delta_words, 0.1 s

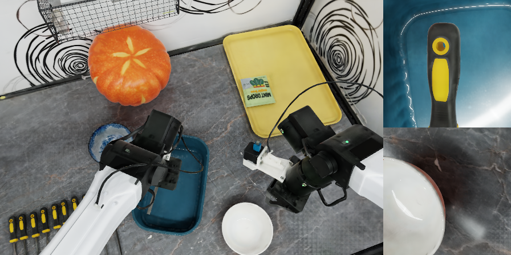R 177 633 134, -29 95 -11, 58 26 77, 26. L -74 655 198, 5 97 25, 97 1 -24, 5. Camera 754, 0 90 43, 100 0 0

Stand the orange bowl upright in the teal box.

R right 0 open 1 L right 2 up 14 away 1 tipaway 2 tipright 1 close 5
